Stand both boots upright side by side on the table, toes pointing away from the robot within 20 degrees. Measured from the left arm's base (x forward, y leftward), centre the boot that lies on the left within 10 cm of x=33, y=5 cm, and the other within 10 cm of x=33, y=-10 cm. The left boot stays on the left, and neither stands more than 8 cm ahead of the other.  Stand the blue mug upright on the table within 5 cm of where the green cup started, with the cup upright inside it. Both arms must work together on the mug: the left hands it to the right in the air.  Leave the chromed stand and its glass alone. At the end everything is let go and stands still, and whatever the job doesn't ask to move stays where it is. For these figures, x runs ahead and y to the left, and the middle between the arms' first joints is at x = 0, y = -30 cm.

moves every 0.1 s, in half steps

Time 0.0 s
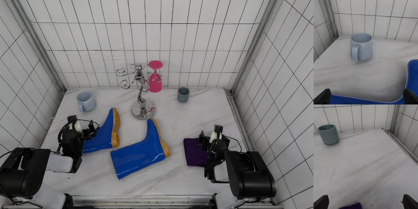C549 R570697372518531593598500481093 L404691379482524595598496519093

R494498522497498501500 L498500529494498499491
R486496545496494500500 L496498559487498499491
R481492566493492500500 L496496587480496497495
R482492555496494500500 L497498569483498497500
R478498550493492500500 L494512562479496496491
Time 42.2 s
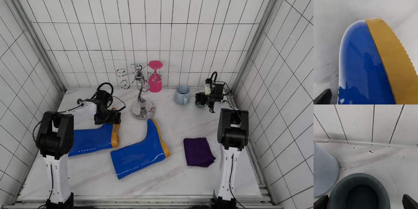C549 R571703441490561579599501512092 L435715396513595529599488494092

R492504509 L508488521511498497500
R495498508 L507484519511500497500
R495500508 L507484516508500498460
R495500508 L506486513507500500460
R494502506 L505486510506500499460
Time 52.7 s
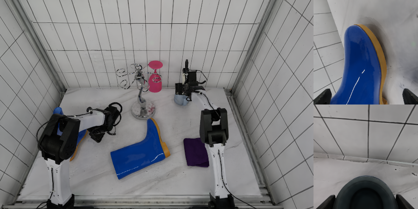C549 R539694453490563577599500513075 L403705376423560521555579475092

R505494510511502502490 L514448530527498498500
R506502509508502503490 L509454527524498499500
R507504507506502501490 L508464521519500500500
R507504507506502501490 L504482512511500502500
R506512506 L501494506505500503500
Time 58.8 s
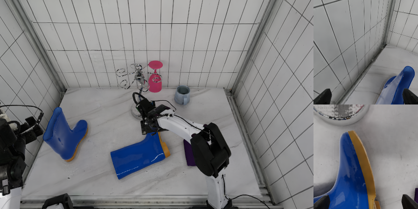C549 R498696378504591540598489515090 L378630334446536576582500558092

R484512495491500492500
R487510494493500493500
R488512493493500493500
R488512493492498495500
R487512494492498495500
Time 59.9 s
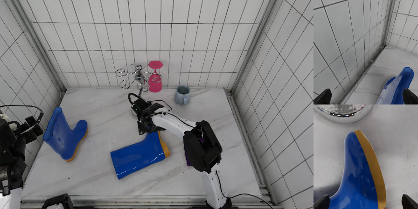C549 R495699378507593536598487515090 L379630334446535576582500558092

R496500491
R497502493
R498502496
hold
hold
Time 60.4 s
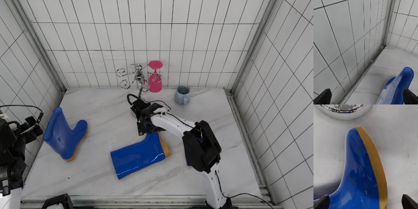C549 R494699377508593535598486515090 L379630334446535576582500558092

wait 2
R496516514500496500500
R493532526500494500500
R496550533
R499556535
R504556535
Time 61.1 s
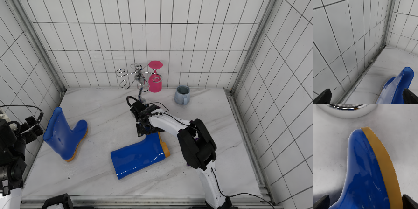C549 R493706380507594534598486517090 L379630334446536576582500558092

R508556536
R509544524
R509532512
R508518505
R508512503
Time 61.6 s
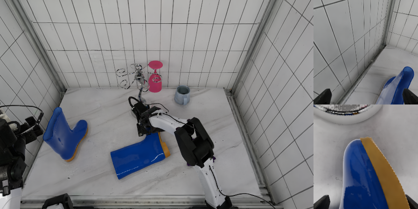C549 R493711384506593535598487518090 L379630334446536576582500558092

R509510501501498498460
R506504501501500498460
R503500502500500500460
R503500502500500500460
R503498502500500500460
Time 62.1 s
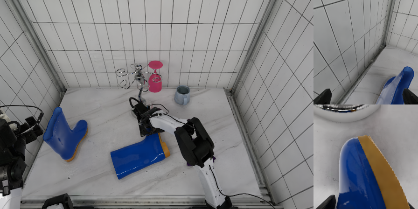C549 R493712384506593535597487518075 L379630334446536576582500558092

R503496499
R504492498
R507472485
R510452476
R513424456501500503490
R511394441
R490370428503504518490
R466354425506506532490
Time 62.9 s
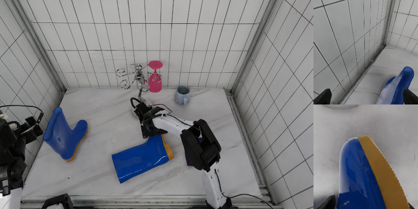C549 R496704376506594533597487519075 L379630334446536576582500558092

R440368418505510545490
R428388418501512552490
R418414428496516556490
R412426441495518558490
R428436467498516548490
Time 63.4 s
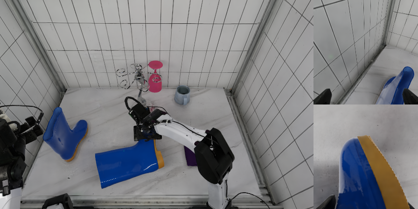C549 R485692363485594531598511514075 L379630334446536576582500558092

R418436480498516553490
R408432490497518557490
R390432495495518565490
R375436500495518570490
R369444506491516572490
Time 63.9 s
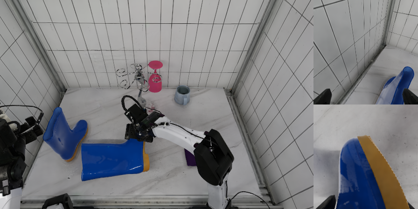C549 R472689361465589530593535503075 L379630334446536576582500558092

R368454512491514572490
R371464519488512573490
R372464520488510573490
R375460524489506575490
R374454528489506578490
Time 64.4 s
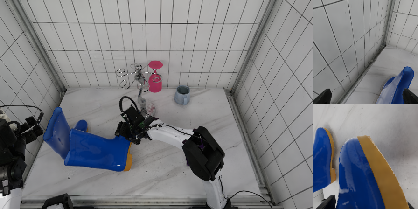C549 R457693364445579527581559492075 L379630334446536576582500558092

R376452541491504579490
R374452547493502580490
R400440539498502567490
R410432543500502564490
R410422546502500565490
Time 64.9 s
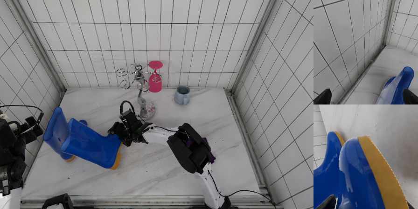C549 R443702369428565523563576482075 L379630334446536576582500558092

R409422547503500563490
R413426550504500559490
R425412541507498554490
R431396535511498551490
R441388527512496545490
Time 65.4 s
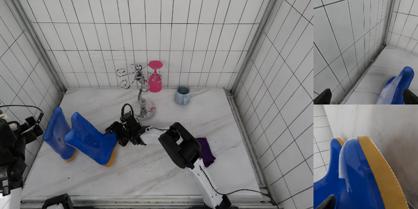C549 R436708375419553523548584476075 L379630334446536576582500558092

R447390521513496539490
R452410517513494536490
R457430513513494532490
R459452512512496531490
R462464512511496528490
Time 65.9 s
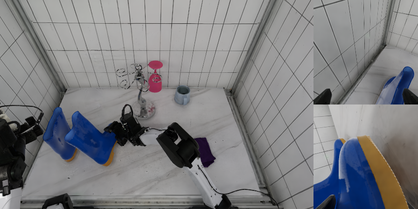C549 R434709376416549524544587477075 L379630334446536576582500558092

R465452511511496528490
R469462509509496524490
R471472505506496520490
R474480505505498519490
R475486503504498517490
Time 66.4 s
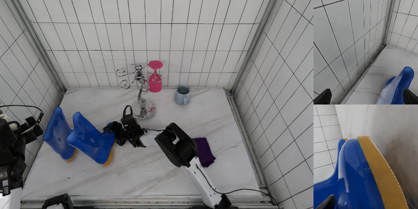C549 R432710377413543525539590481075 L379630334446536576582500558092

R478492501502498515490
R481498500502500513490
R482502498500500512490
R485506498499500509490
R487512499499500506490
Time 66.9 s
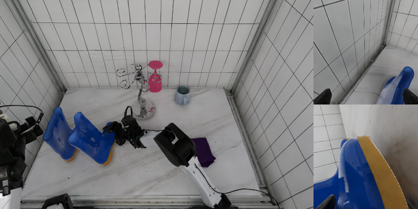C549 R431710378411539524536592482075 L379630334446536576582500558092

R487512499
R489512498
R488512500
R490510501
R490512501
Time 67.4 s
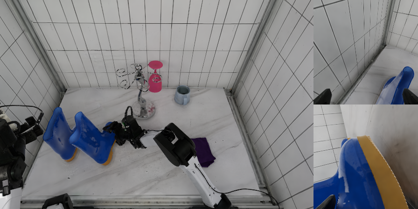C549 R431710378411538524534592483075 L379630334446536576582500558092

R491512499
R491510499
R491510499
R492510497
R494510499
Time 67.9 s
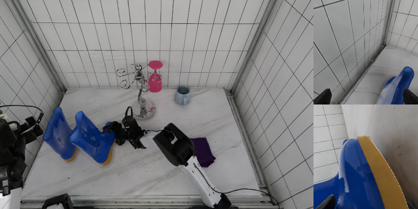C549 R431710379410536524533593482075 L379630334446536576582500558092

R495510497
R498510496
R499510494
R500510496
R500510496
R500510496
R500508496
R500508496
R500508496
R501508498
R500508500
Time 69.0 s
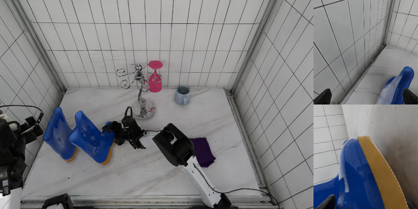C549 R430710379410536525532593482075 L379630334446536576582500558092

R500508500499500497514
R503508499499500497508
R504508498498500499507
R508516495495498497500
R509514496495496497500
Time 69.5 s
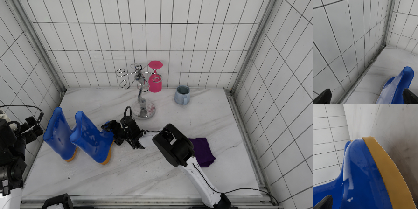C549 R429709380410535527532593483083 L379630334446536576582500558092

R509514494495496497500
R509514494495496497500
R518510502495496497509
R526504507496498495509
R532508508495498481507
R542512516495500466500
R550512522496502457500
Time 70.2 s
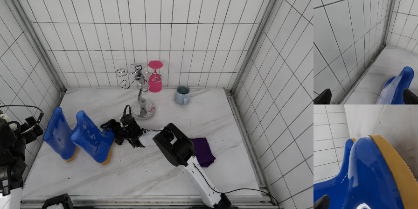C549 R429708379411538524536592486091 L379630334446536576582500558092

R560514528495504455500
R570512532497506456500
R573510534498508458500
R592490519499510467500
R607468505500510474500
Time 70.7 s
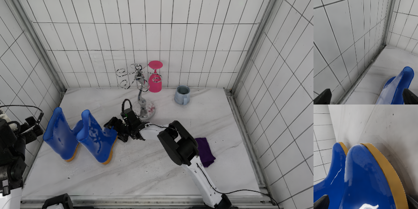C549 R437710381419555522553584485092 L379630334446536576582500558092

R623444491500510481500
R618420484502506489500
R595408472508504498500
R572396464513500506500
R541392471519498512500
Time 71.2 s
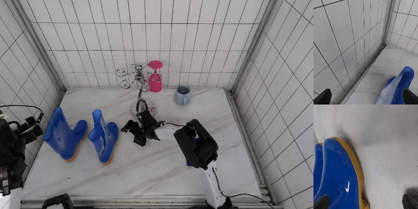C549 R461709373429567520563574475092 L379630334446536576582500558092

R534388476521498515500
R531392477523498516500
R532396475520498517500
R517400492522498518500
R512404500522498518500
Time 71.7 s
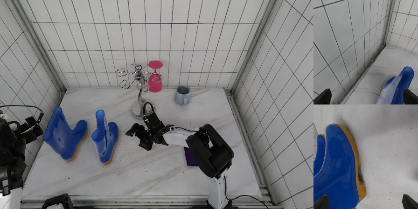C549 R468704365429568520563574476092 L379630334446536576582500558092

R512410500520498517500
R512414496520498517500
R510412499520498517500
R506414501520498517500
R504416505520498517500
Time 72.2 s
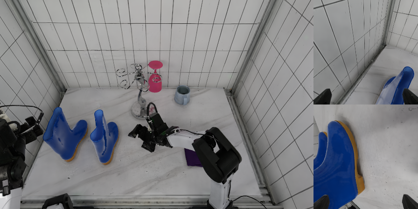C549 R472701362429567520563574477092 L379630334446536576582500558092

R505420503518498516500
R505422503518498516500
R505422503518498516500
R500422507518498516500
R496424510518498516500
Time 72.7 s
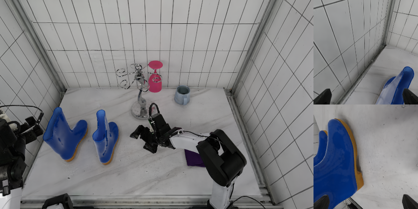C549 R474700360429567520563574477092 L379630334446536576582500558092

R493426512518498516500
R492428514518498516500
R492428514520498517500
R492428514520498517500
R492432514518500516500
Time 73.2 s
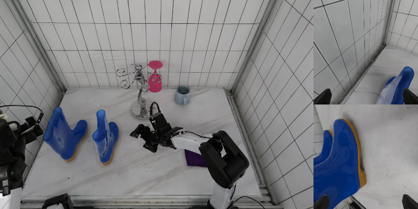C549 R474695360427565522561576480092 L379630334446536576582500558092

R492448514515500514500
R495472508509500508500
R497494505
hold
R500504500
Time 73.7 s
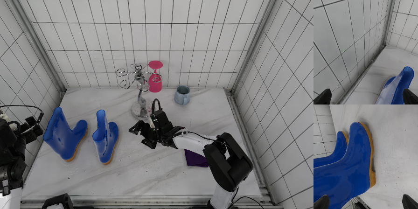C549 R473690362424559526557581484092 L379630334446536576582500558092

R501506498
R501506498
R501506498
hold
hold
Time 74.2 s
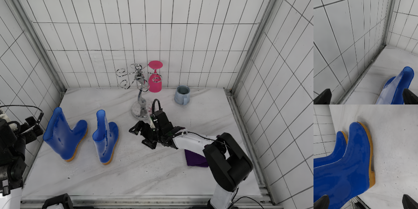C549 R473690362424559525557580484092 L379630334446536576582500558092

hold
hold
hold
hold
hold
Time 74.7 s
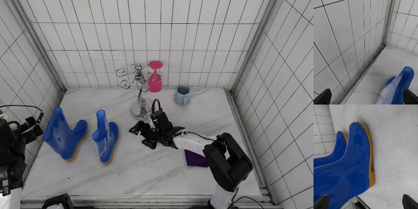C549 R473690362424559525557580484092 L379630334446536576582500558092

hold
hold
hold
hold
hold
